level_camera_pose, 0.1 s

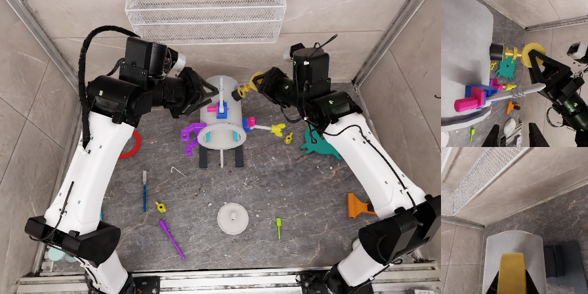R 106 529 469, -52 49 70, 70 72 1, 18. L -24 471 377, 72 57 40, 58 -81 10, 24. Camera 838, 0 89 45, 100 0 0
R527632367448549570570572501018 L494618344572557540558419510024

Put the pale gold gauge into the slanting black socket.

R527632367448550570570571501004
